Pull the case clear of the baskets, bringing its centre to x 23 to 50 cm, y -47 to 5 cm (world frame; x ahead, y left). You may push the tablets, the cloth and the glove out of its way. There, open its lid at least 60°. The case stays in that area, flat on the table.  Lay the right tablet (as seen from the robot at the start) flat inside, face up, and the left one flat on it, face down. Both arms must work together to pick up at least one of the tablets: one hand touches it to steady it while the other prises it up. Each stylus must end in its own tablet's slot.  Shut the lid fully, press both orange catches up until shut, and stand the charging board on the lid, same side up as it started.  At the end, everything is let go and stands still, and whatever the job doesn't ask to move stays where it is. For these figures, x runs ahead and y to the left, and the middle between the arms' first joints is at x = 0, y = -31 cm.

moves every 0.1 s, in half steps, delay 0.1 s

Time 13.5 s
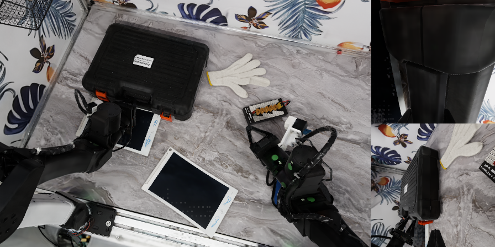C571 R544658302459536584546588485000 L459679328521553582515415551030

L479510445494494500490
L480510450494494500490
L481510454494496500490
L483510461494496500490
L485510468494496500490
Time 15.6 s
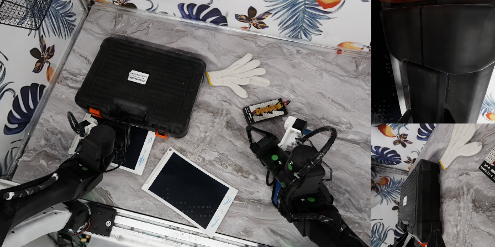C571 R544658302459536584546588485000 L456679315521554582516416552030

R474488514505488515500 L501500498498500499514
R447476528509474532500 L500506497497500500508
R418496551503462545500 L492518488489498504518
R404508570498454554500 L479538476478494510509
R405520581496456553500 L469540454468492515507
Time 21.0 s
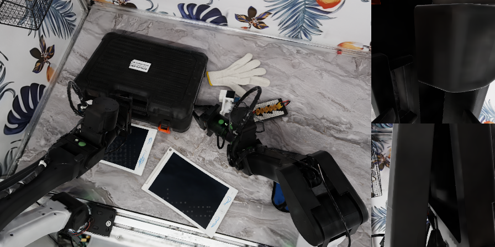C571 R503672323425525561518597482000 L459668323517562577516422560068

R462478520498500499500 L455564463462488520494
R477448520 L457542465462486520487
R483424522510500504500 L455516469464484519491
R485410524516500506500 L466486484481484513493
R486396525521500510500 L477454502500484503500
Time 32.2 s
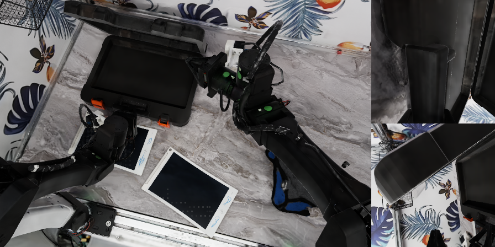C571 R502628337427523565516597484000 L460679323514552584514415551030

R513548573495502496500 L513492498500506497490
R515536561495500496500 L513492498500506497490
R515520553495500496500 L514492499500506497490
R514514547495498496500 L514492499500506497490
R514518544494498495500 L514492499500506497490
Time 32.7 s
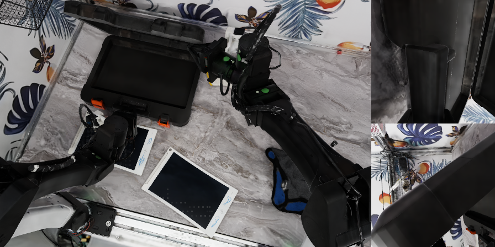C571 R503629348427523565515597483000 L460679323514552584514415551030

R514520539 L513492498500506497490
R518518540 L513492498500506497490
R518516540 L513494498501506496490
R520514544503506497500 L513496498501506496490
R520516541503506497500 L511496499501506496490
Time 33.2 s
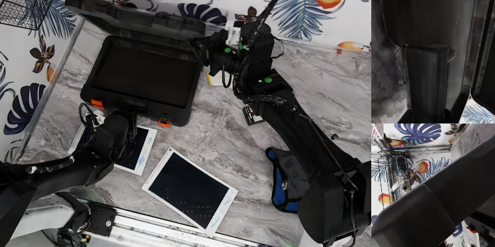C571 R503628351426525562516597481000 L460679323514553584514415551030

R520514538505506497500 L510496498501506496490
R520510538505506497500 L511496499501506496490
R520508541507506498500 L510496498501506496490
R520506541507508498500 L510498498
R519508536507506498500 L510498498
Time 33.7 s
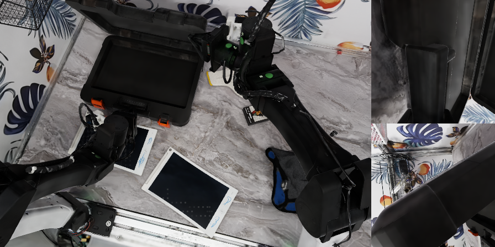C571 R504627354426524563516597482000 L460679323514553584514415551030

R518510531507506498500 L510498498
R516512530507506498500 L510498498
R519512530507506498500 L510498498
R519512530507506498500 L508498497
R518510531507506498500 L507498498
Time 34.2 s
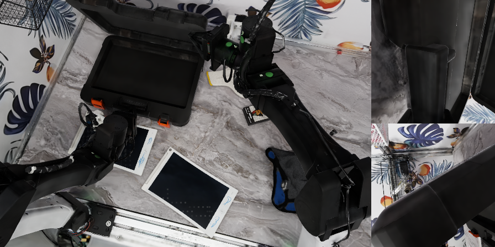C571 R504627354426524563516597482000 L460679323514553584514415551030

R516512527505506497500 L506498500
R514514520503506497500 L506498500
R511512512 L506496500
R506506505 L506496500
R503502503 L506498500
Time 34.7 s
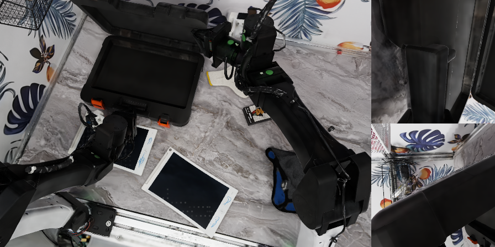C571 R505628357427522565516597485000 L460679322515553583514415551030

L506496500
L506496500
L506496500
L506496500
L506496500
L506496500
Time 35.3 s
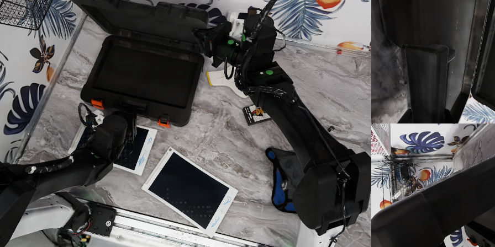C571 R506628358428523566517597485000 L460679322515553583514415552030

R502494489503500503514 L504498498500500500514
R507488477506500502510 L503498500500500500505
R513496445504498498516 L497500497499498502512
R515488413503494497507 L486498501502490504505
R517486374496486489505 L478500489499490510505
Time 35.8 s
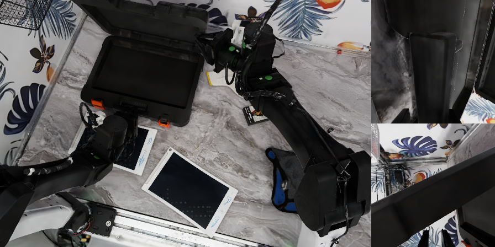C571 R509635356431527567518596481016 L461680321519556581515417554041

R517490353493480483500 L475496480498490511500
R522518341481476470500 L476496460495500517500
R526556334468472461500 L478496452495508524500
R529582336457470452500 L488494447496522531491
R534598333451468447500 L495494448497534537491
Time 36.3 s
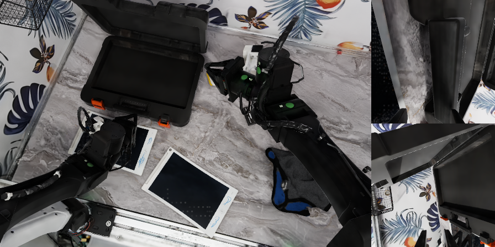C571 R516637333433542561534590475018 L461679313523560577523420555042

R534596336450470445506 L501500450496548544490
R534588336452472445506 L505504451495558551495
R529578339460476452516 L510508453497564556492
R520570340463478457513 L514500459498566557494
R516566339468484464519 L518490468502568552491
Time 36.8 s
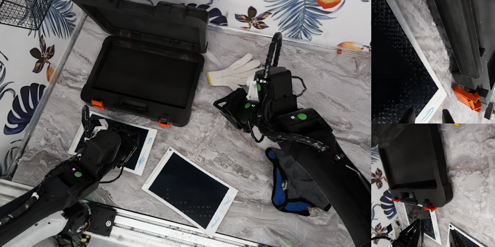C571 R524652311447574541564567462033 L463681300534571562559433544027

R517560344473490471512 L517484475503568551494
R518558343476494473519 L514486475505566552492
R519556344477496475513 L514486475504566554494
R518556346479498476519 L513488476504566556492
R521558343477500475512 L507490480504564556494
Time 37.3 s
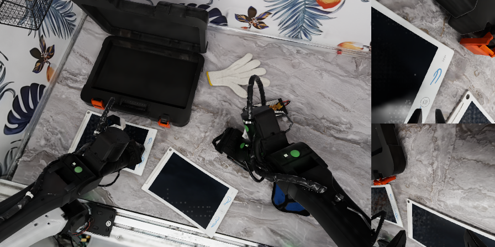C571 R527663286462588530578548459063 L468680290537583542589455511014

R522558347479500476514 L506490481505564555494
R524558351479500476508 L505492483505564555500
R521550370480500480500 L508490485505564555493
R518544385482500484500 L511490488506564553495
R513532413484498488500 L514488496507554546500
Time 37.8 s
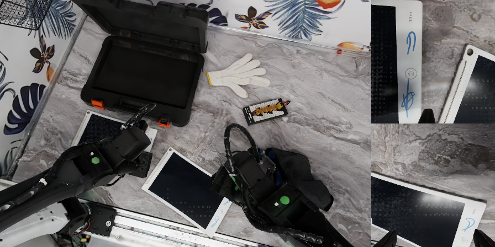C571 R528672263474594523586533460079 L472680281526594521593482469000

R511524430485496492500 L513488503511546539500
R509516447487498497500 L517488514513528527500
R511514454487496497500 L521486524515516516500
R510512458487498499500 L516488530518506510500
R510510461489498498500 L509488535517500507500
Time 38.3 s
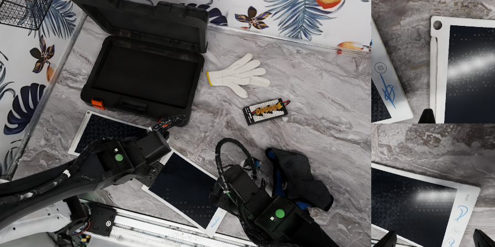C571 R528675257476595521587530461079 L476680276515598512583494445000

R510512461487498499500 L505488536519498506500
R510510461487498499500 L505488536519496506500
R510510461487498499500 L507488538517496505500
R508508464489498498500 L507488538517494505500
R504506474490498499500 L505488534517494505500
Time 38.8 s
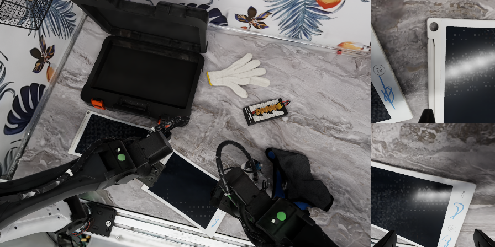C571 R529675255477595520588529461079 L476679277514598513582495444000

R502506483493500499500 L499494526513496503500
R502504491 L497496519511496502500
L499498513507498501500
L502500507
hold
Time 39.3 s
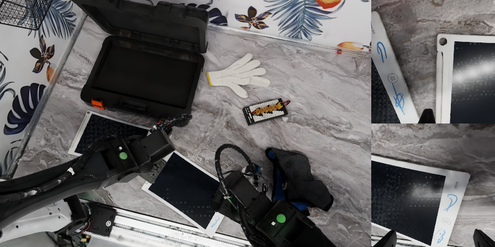C571 R529676252477596516588527460079 L476678281512597519583501444000

hold
hold
hold
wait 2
R492502509503500503500 L507504504501500496500
R486504517506502505500 L515508508504502493500
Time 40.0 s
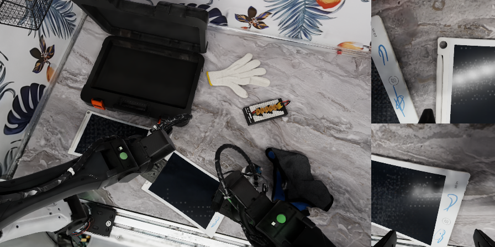C571 R529676252477596516588527460079 L477678281512597521583501445000

R481516518508502507500 L515518510504502493500
R481526518506502505500 L511530509502502494500
R484536515 L502540504
R484534515502502501500 L497538503
R487524512 L497526500
